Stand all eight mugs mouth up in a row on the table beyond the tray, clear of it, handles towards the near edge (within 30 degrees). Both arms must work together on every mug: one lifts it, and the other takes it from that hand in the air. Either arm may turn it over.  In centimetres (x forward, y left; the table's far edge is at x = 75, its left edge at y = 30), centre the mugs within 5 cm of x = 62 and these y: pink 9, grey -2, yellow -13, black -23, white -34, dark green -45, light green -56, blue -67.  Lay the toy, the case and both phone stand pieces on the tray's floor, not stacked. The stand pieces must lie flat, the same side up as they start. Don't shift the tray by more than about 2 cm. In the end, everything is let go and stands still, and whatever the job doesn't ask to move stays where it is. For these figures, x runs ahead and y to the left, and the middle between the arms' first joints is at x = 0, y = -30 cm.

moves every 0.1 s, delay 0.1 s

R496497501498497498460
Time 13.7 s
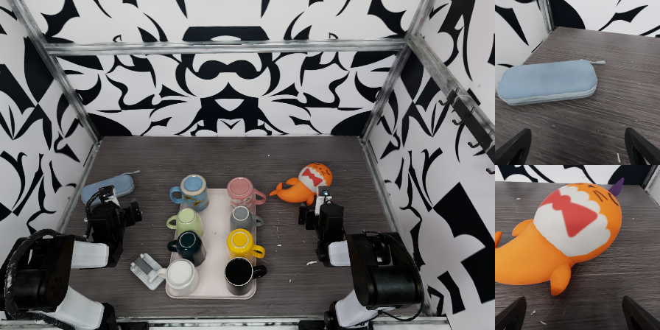C551 R561708379504549587600494499094 L394704377473542587596503528094

R493495502496493497460
R487489505493487494469
R482479510492483493489
R478476510491479492494
R476481505489477491500
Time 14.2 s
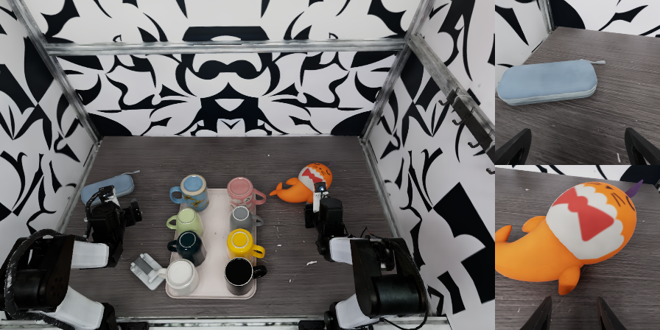C551 R557704381497555583599489511045 L394704377473542587596503528094

R476488500486476491500
R475491497485475491500
R474488497486474492500
R473487496487473493500
R472489496488472494500
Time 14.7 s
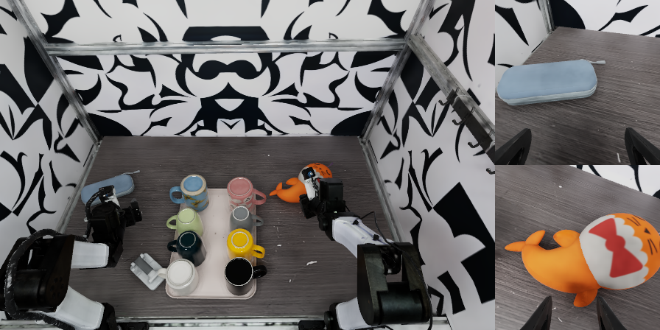C551 R550697384482567572590482539044 L394704377473542587596503528094

R471493495487471495500
R471497494487471495500
R470496493487471496500
R470494493488470497500
R470493493489470498500
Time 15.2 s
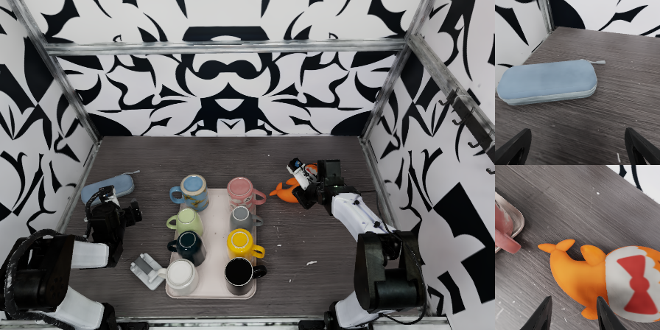C551 R542693386467576556573483567044 L394704377473542587596503528094

R471494491489470499500
R470495489489470499500
R470495488489470500500
R470494488489470501500
R472494486489470502500
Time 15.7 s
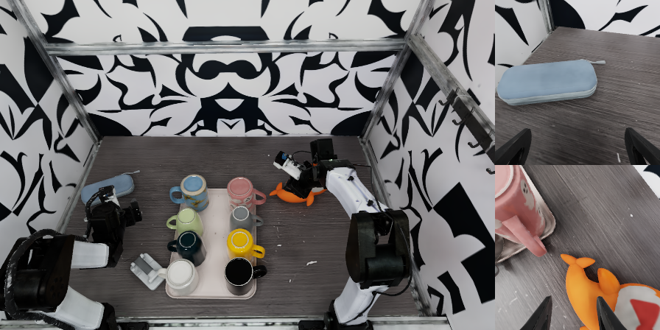C551 R533689389455582536547487588044 L394704377473542587596503528094

R474494485489471502500
R479496483490477502500
R481497481491480503500
R483497481491482503500
R483496485491483503500
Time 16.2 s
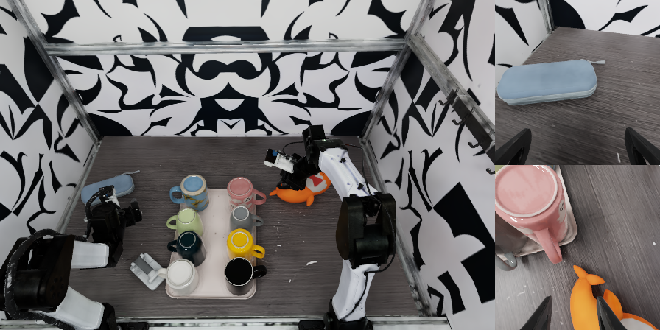C551 R527687388448584518523493597044 L394704377473542587596503528094

R483496487492484503500
R486498485492488503500
R487498484492488503500
R487497485492488504500
R487496488493488504500
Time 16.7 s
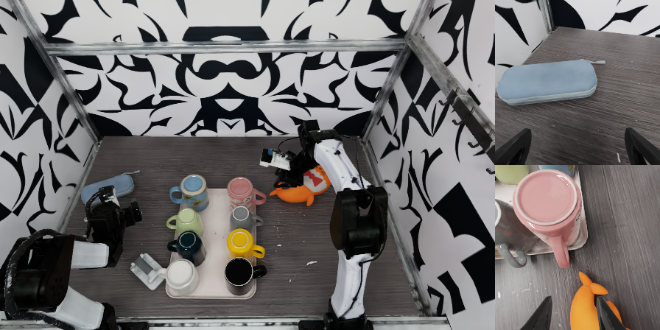C551 R524685389447584509510495599044 L394704377473542587596503528094

R489498486493491504500
R491500485493494503500
R492500485493496503500
R492499488494496503500
R493499489494497503500
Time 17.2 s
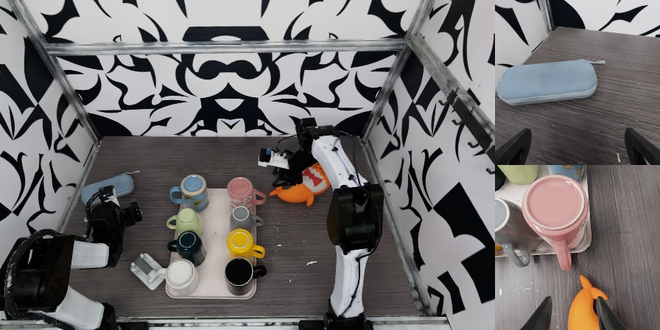C551 R523685388446584505504497600044 L394704377473542587596503528094

R494499491495498503500
R496500493496499502500
R498500496
hold
hold
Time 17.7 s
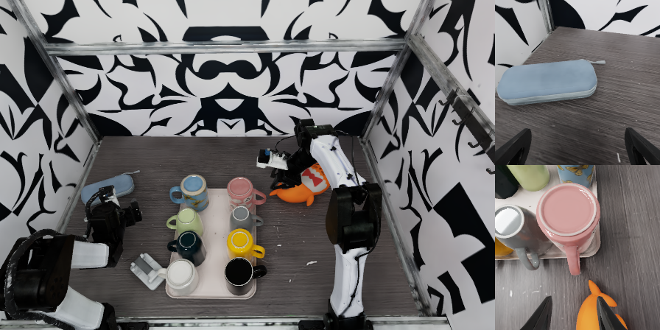C551 R521685385443582500502502600044 L394704377473542587596503528094

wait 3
R496512500
R491524500501499500500
R486537498500498500500
R485540499
R487537503
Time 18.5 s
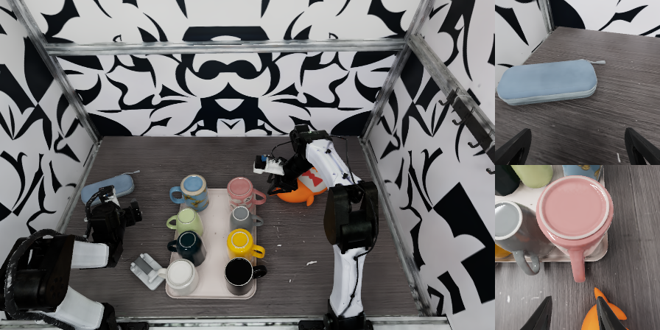C551 R517693383444582496498503600044 L394704377473542587596503528094

R490532505502500500500
R493524506
R494520504
R496518502
R497518501
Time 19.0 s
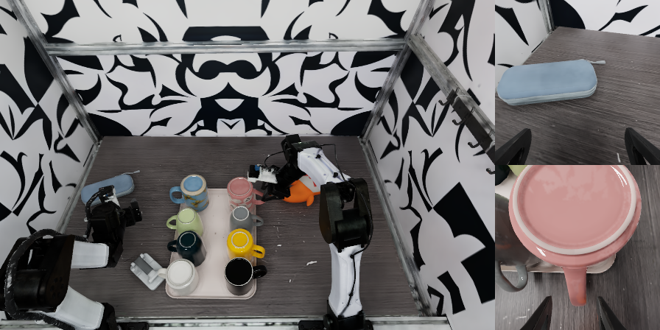C551 R514701384443582497496501600044 L394704377473542587596503528094

R497517501
R498516500
R498515499
R498515499
R499514499
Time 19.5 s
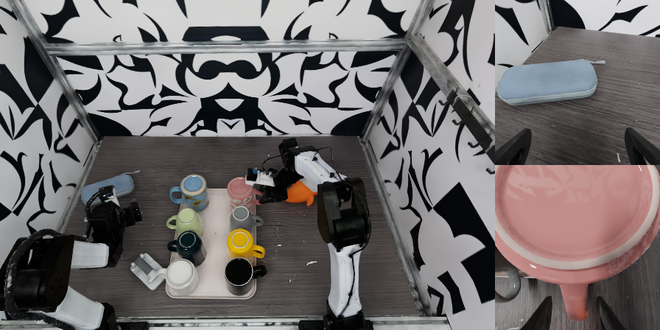C551 R512705384443582498496501600044 L394704377473542587596503528094

R500512499
R501510499
R502508499
R502508499
R502508498
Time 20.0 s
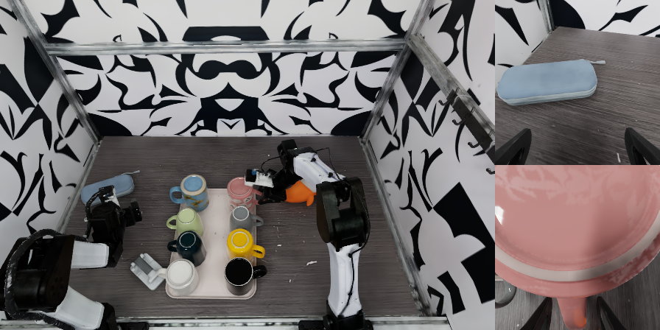C551 R512706384443582498497500600044 L394704377473542587596503528094

R502507498
R502504499
R501502501
hold
hold
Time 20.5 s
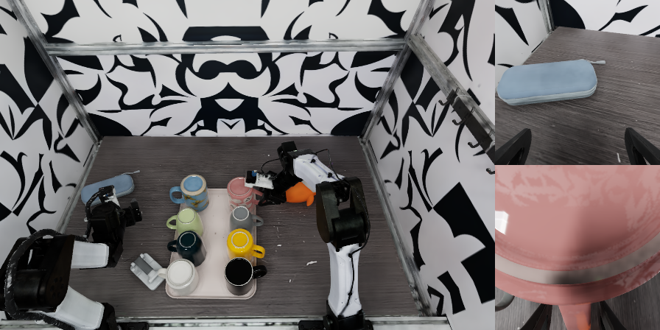C551 R512708384443582498498502600044 L394704377473542587596503528094

hold
hold
R501500500500499499460 L503497501501501497500
R501500500500499499460 L506495501502502495500
R501500500500499499477 L512490502504503491500
R501500500500499500486 L516484503506504487500
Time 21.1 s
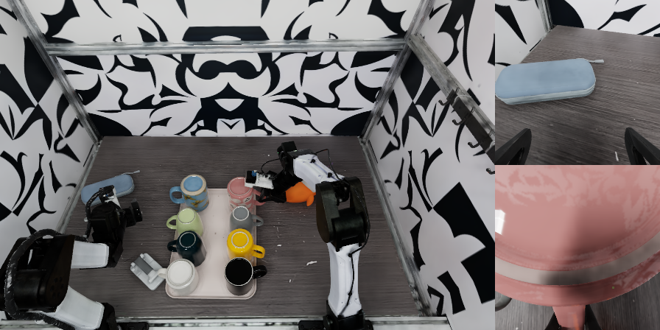C551 R512708384443582498498501600015 L395705377475543587596500527094

R500489502500499500485 L519480503507505484500
R499479504500499500485 L521480503507506483500
R499468505 L522481503506507482500
R498457506 L523482503505507482500
R496448508502501503490 L524481504505507482500
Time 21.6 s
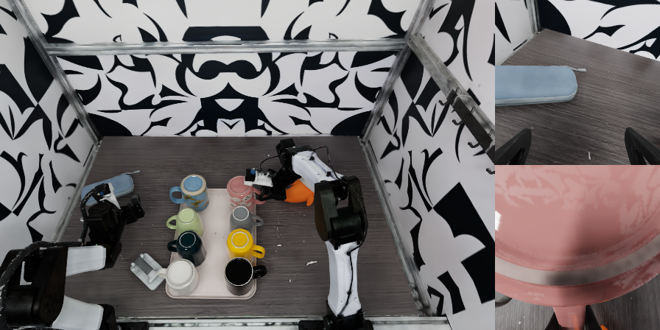C551 R513705385447585495498504600015 L401699378488540591596480521094

R493443508502501506490 L524479505505507482500
R489446511502508510490 L524477505506507482500
R486452513501514514490 L523474506506507482500
R484457514500519518490 L523472507507507482500
R480452518502521522490 L523471507507507482500
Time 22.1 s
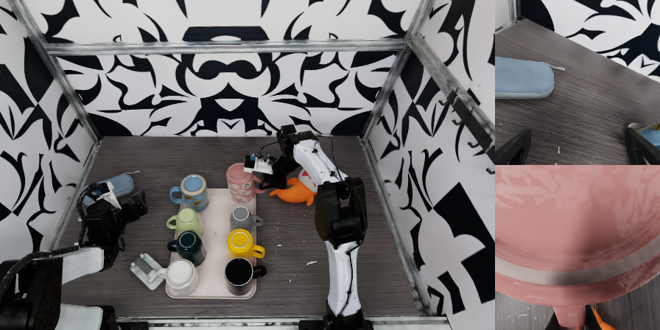C551 R512695389447585500509506599015 L408694378501537593590460515094

R477445518503521526490 L524471507507507482500
R474434518505521529490 L524471506506507482500
R476432516509514526490 L518475506506506486500
R474428512508513527490 L517473506506506486500
R472427509507514527490 L518472505506506486500
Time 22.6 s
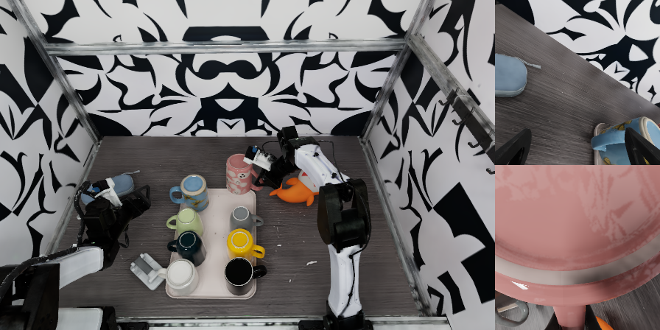C551 R509693392438578510534515593015 L414690379514533594582443508094

R470427504503515529490 L521467506507507484500
R473431504506510525490 L517469506507506488500
R470428503506509526490 L517469506507506487500
R475433504509505522490 L513474505506504491500
R473430501507507524490 L516470505507505489500
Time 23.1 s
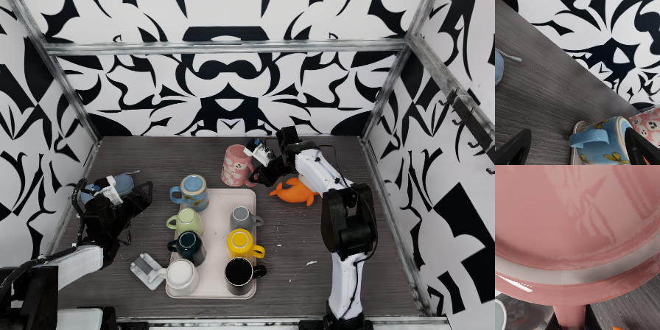C551 R504688391432571516550530582015 L419686380523529593572431504094

R471426500506509526490 L518466506508506487500
R474428501509506524490 L515467506508505489500
R479431503512501521490 L510469505508504492500
R477427504512503523490 L512468505508505491500
R475425501509506525490 L516463505509506488500
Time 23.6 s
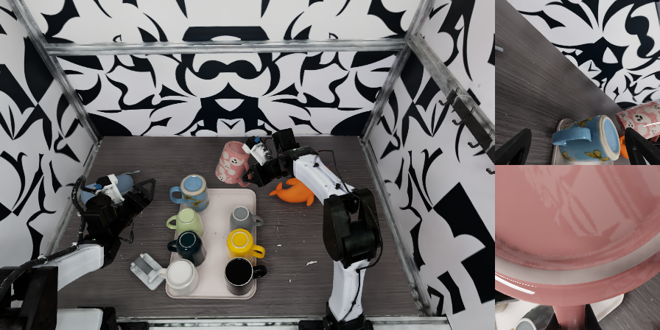C551 R499684390427566519557542570015 L423684380529526592564423502094

R477427500511504523490 L514465505509505490500
R479428502515500520490 L511468505509504493500
R478424503515501523490 L513467505509505491500
R482428503515500521490 L511469505509504493500
R478425499513503524490 L515465505509505490500
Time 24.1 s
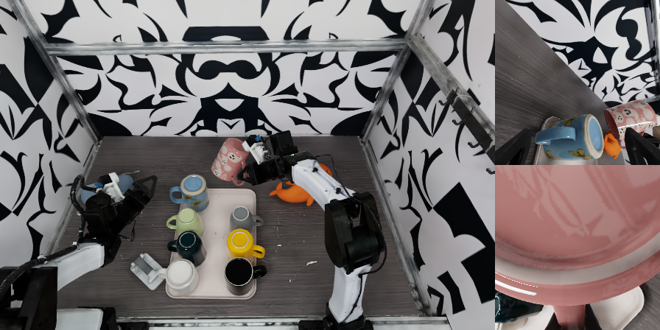C551 R495681388423560523560554559015 L426679381535521591555417498094

R480425500515500521490 L512469504508504492500
R483427501518498519490 L509473504507504494500
R487428505520496516490 L506476504507503497500
R483425502518500520490 L510472504508504493500
R484427501518499519490 L509472504508503494500
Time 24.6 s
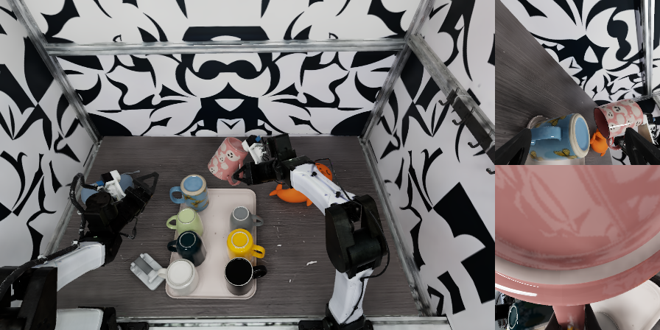C551 R492679387421556525560562551015 L429677381539518591549413496094

R485428501519498518490 L508474504507503495500
R488429504522496515490 L506477504507503497500
R484424502519500520490 L510473504507504494500
R485426501519499519490 L510474504507504494500
R486427500520498517490 L508476504507503495500
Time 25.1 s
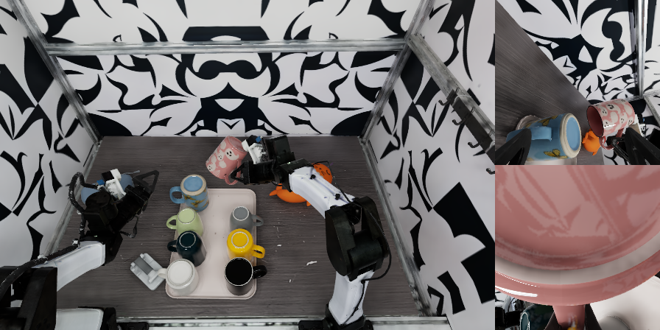C551 R489678386419552526558569544015 L431674381542514590543410494094

R489427503523497515490 L506479504507502497500
R492429504524496514490 L505482504506502499500
R486424501520500519490 L510477504506504494500
R486426500520499518490 L510477504506504495500
R487429501520499516490 L508480503506503496500
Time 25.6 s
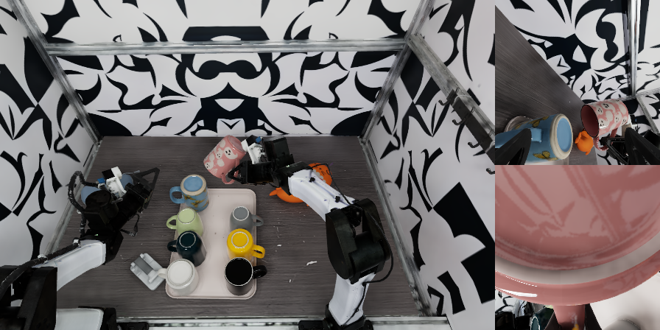C551 R487674385417548529556573540015 L433671382544510589539408491094

R483431500517501519490 L510480502505504493500
R479433499512505523490 L514477502504506489500
R475432496508507526490 L518473502504508486500
R472430497507509528490 L520469502504508484500
R481429503512508524490 L515474501504506488500
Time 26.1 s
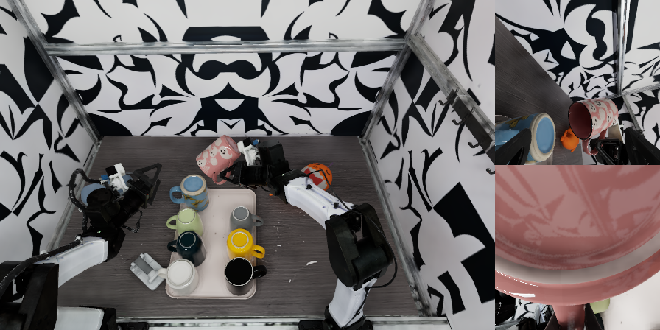C551 R479672381413539529547583529015 L437666382550504587527404489094

R483427505513510526490 L515474501504506488500
R491427508516509522490 L509480501504504491500
R487428506515510524490 L512477502503506489500
R483428504514510526490 L514475501503506488500
R486429504516508523490 L512477501504505491500
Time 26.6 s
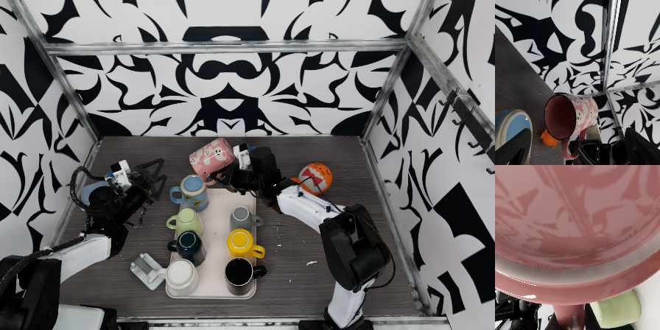C551 R473670380412531535538591515015 L441662383555497584514402488094

R491430505517507520490 L509481500504504493500
R493432507517508521490 L507482500504504493500
R493435507516509521490 L509481501503504492500
R490437505516508522490 L510480501503504492500
R490438504516507521490 L510480500504504492500
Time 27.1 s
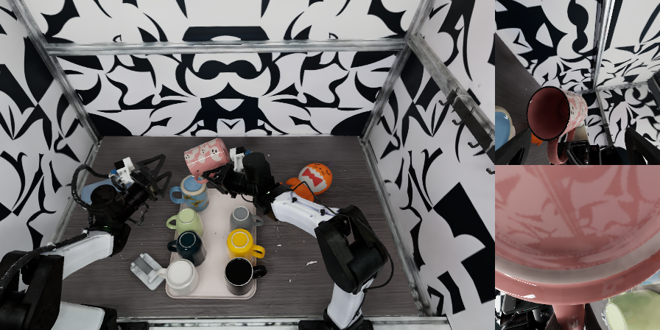C551 R468667379412524540529595506015 L445658383558492581504401487094

R493439506517506520490 L507483500504503494500
R495443507516507519490 L506484500503503494500
R495447507515507518490 L506483501503503494500
R494450506514507518490 L508482501504504494500
R495451506515506517490 L507484501504503495500
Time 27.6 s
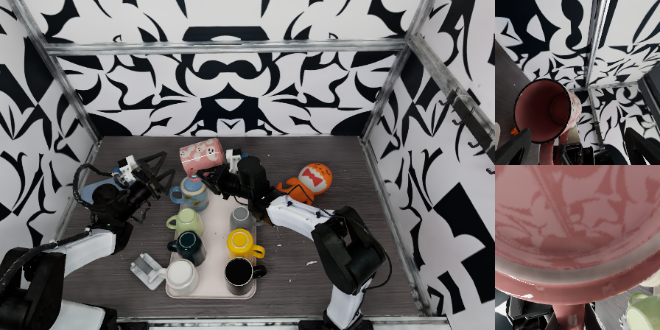C551 R465664378411518543521598502015 L447655383560487579497401487094

R498450506516505515490 L505487500503502497500
R502449507518505514490 L503488499503501498500
R503448507519505513490 L502489499504501499500
R503448507519504513490 L502489499504501499500
R502448506519504513490 L502489499504501499500
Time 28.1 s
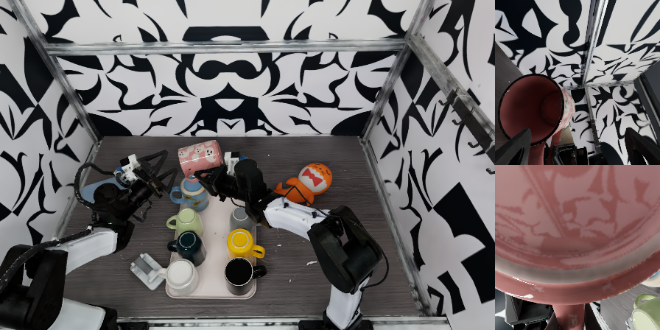C551 R464665378412516545518598500015 L448654383561486578495401487094

R502450505518503512490 L501490500503501499500
R502453503517502511490 L501493500
R501458501515501510490 L500497500
R501462500513500509490
R501467499512500507490
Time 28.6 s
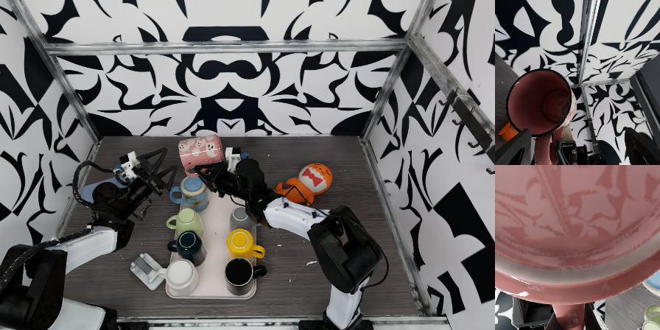C551 R464659380413508548513599507015 L448652383561483577493402484094

R501472499510500506490
R501477499507500505490
R501482499505500503490
R501488499503500502490
R500494500
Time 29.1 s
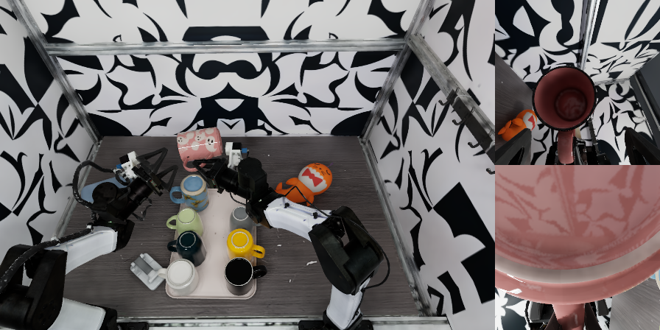C551 R464653380413500549508598515015 L448652383561483577493402484094

hold
R499502501
R499503501
R499502501
R499502501
R499502501
R499502501
R499503501
R499504501
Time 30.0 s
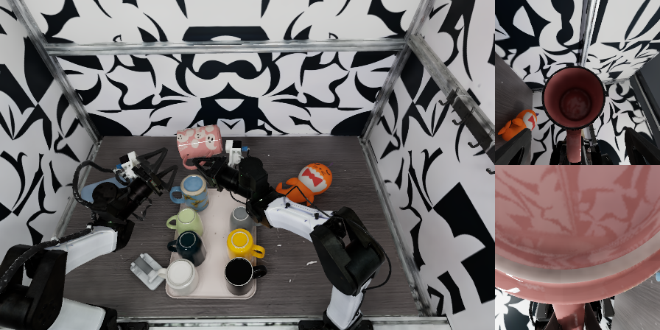C551 R464651380413498549507598517015 L448652383561483577493402484094

R500505500
R500505500
R500505500
R500504500
R500503500
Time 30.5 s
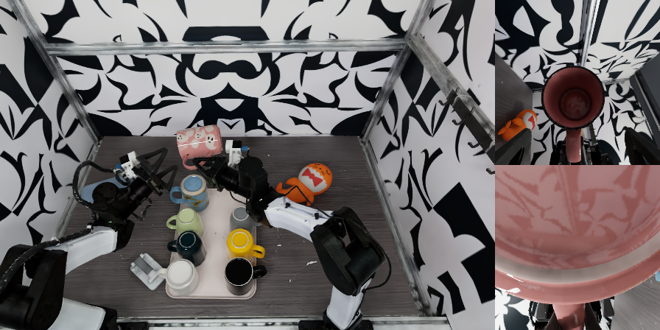C551 R464652380413499549508598516015 L448652383561483577493402484094

R500503500
R500502500
R500502500
L510503502
R500502500 L519505504
L529505511
L529501517
L519496517503496500500
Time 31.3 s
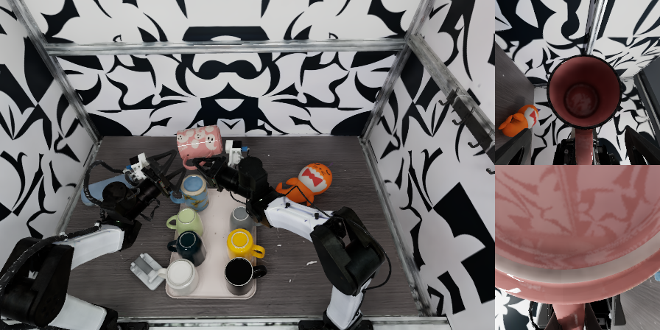C551 R464652380413499549508598516015 L457655385564486575493401488094

L509493519504495500500
L504491519504495501500
L504490520504496501500
L504493517503497501500
R499502499 L503497514502497501500
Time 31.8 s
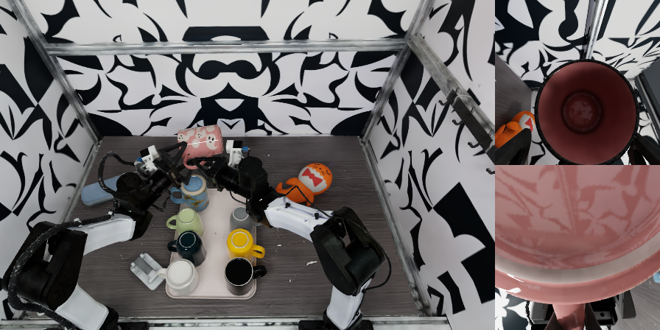C551 R464652380413500550508598516015 L460653391562484576493401485094

R499501499 L502499512
R499501499 L501499512
R499501498 L500499512
L499500512
L499500510
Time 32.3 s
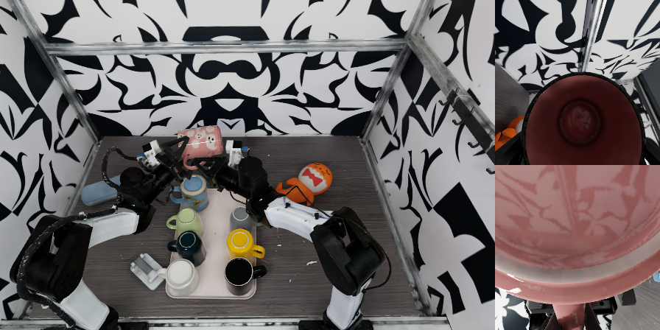C551 R464652380413500549508598515015 L461652395562482576492402484094

L499501507
L499502505
L499502504
L499502504
L499502504
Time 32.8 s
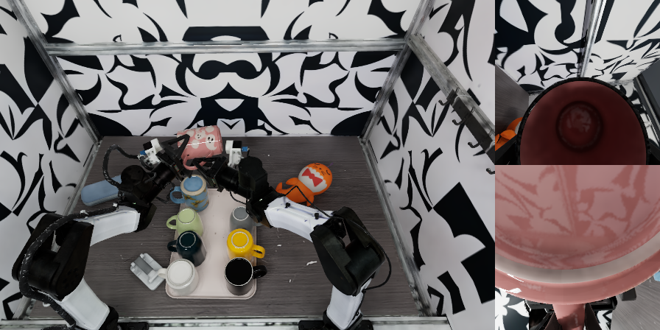C551 R464652380413500549508598515015 L462652396562482576492402484094

L499502504
L499502503
L499502502
L499502501
L500502501
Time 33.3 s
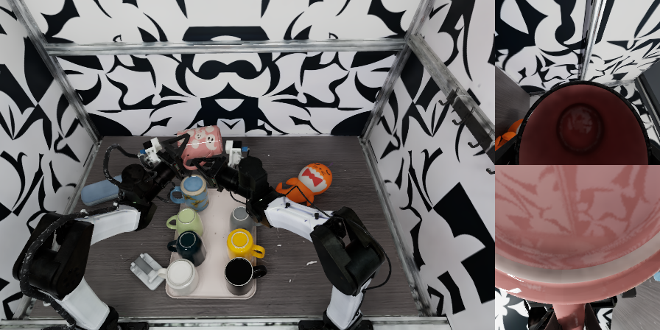C551 R464652380413500549508598515015 L462651396562483577494402483094

L500502501
L499502501
hold
hold
hold
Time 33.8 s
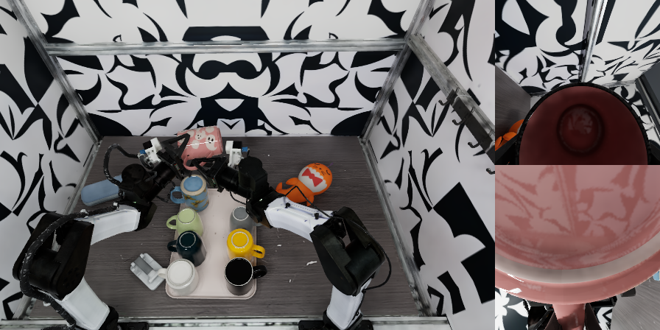C551 R464652380413500549509598515015 L461652397561483577494402483094

hold
L500500500500500500475
L500499501500501500475
R500498501 L500500501499500500482
R499498500 L500500501499500500482
R499498500 L500500501499500500482
R499498500
R499498500
R499498500
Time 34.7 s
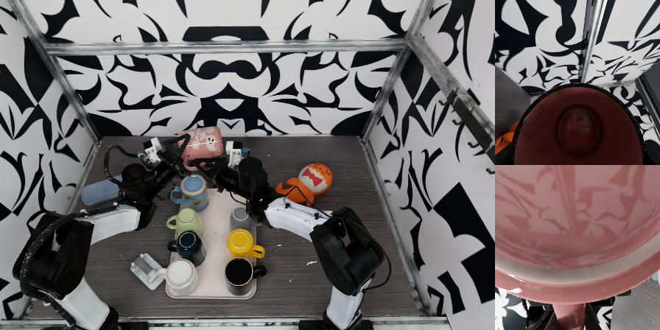C551 R464653380413500549509599514015 L462652397561483577494402483088

R499498500
R499498500
R499498500
R499498500
R499498500
R499498500
R499498500
R499498499501499500529
R499498499501499500529
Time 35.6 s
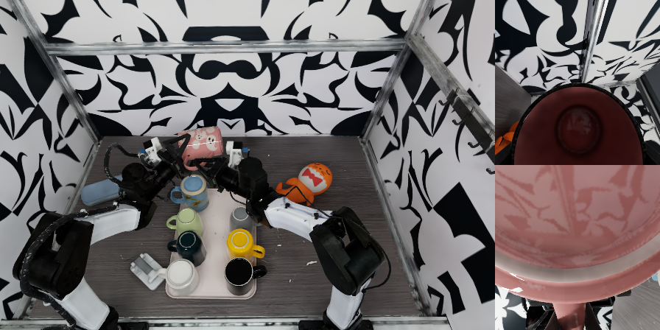C551 R464652380413500549509598516020 L462652397561485577494401485088

R499498499500499500524 L499498499
R500505501496500499500 L500491498505501499490
R500505501496500499500 L500491498505501499490
R500505501496500499500 L500490498505500499490
R500506501496500499500 L500491498505500500490
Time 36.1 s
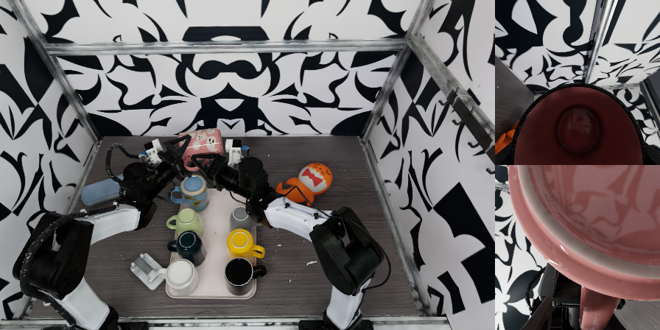C551 R464650380413497549507598520044 L461654397561487578494401488088

R512507495495500499500 L489492504504501500490
R524508488495500499500 L479493510504501500490
R533512484498499495500 L468496518502499507490
R539513482501498492500 L460498525501496513490
R532511487503498492500 L470494520501497513490
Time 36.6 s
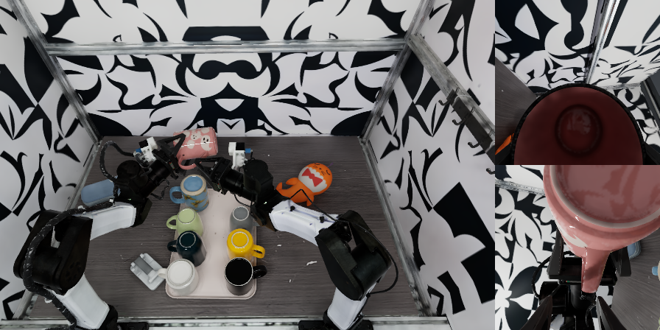C551 R470648376411496546507597522044 L452657403560491580500401489088

R524528491503495485500 L477492516501500517490
R519547493502493479500 L479493515501502520490
R515553495498494480500 L488492509501503516490
R517554494498493478500 L482494512500502518490
R518553491500492477500 L477499515499501520490
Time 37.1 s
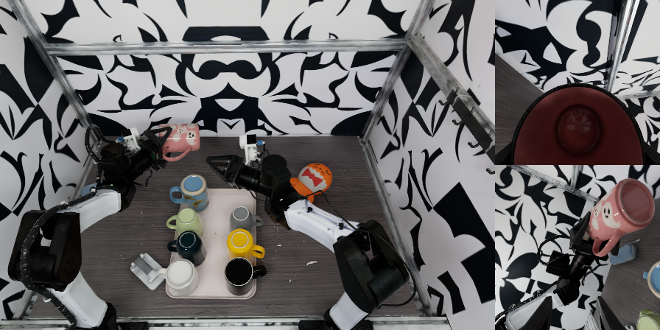C551 R476647374408498539515591538044 L441659410556506582521403493088

R516549492498493480500 L483496512500502517490
R518548491500493479500 L478497513500502518490
R518548490501491478500 L477499514499502520490
R517542491499493481500 L484496511499503516490
R519541491500492481500 L479496512499503518490
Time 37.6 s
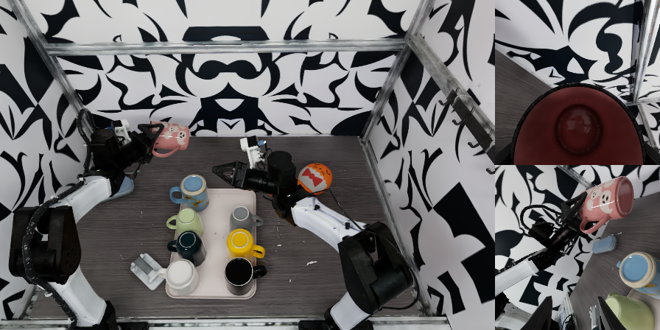C551 R481654373406512532527582551044 L429662418551523583544410498088

R520542489502491479500 L477498513498503520490
R517540489499493482500 L483496510499503517490
R519542488500492481500 L478497511499502518490
R521545486501490480500 L475500512498502520490
R520541487498492483500 L481496511499503517490
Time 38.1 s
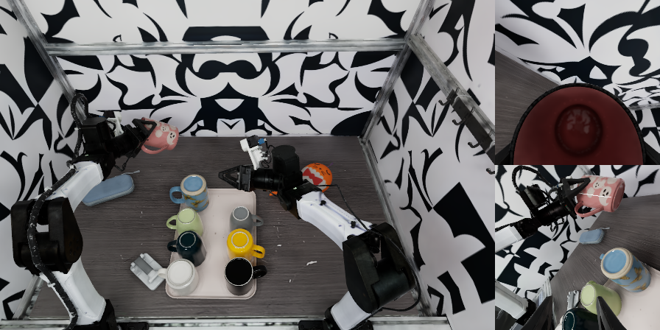C551 R485658373406523525534567565044 L419665424544538581563423502088

R522544486499491482500 L476497512499502519490
R522548483499489481500 L473499511497502521490
R519545484496491483500 L481495509498502516490
R521547483497489482500 L477497511498502518490
R523553481497488481500 L473500510497502520490
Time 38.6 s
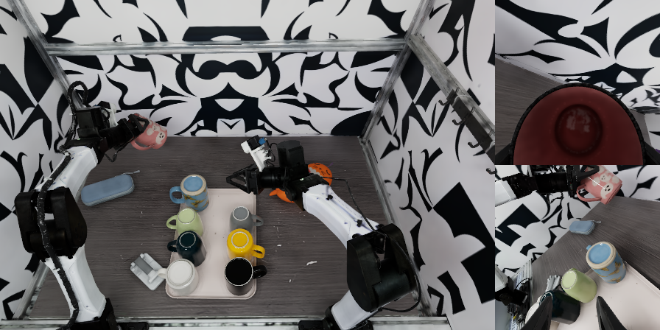C551 R490661372408533521536549579044 L408669430533551580579440506088

R520552482493490484500 L480497509498503516490
R523555481493489482500 L476498509497502518490
R524555478494487481500 L472500509496502520490
R521549479492490484500 L481495508498502516490
R523550477493489483500 L476498508498502518490
